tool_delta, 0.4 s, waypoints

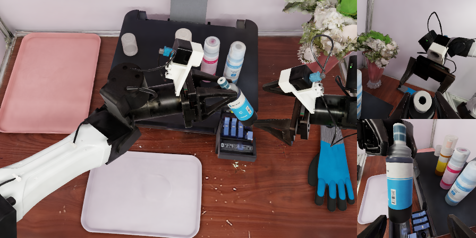R 175 544 312, -88 36 30, 32 -1 95, 80. L 91 489 314, 99 -8 15, 12 -31 -94, 32. Camera 830, 0 89 46, 100 0 0

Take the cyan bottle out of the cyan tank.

R510492500511507500501 L509505525503508500484
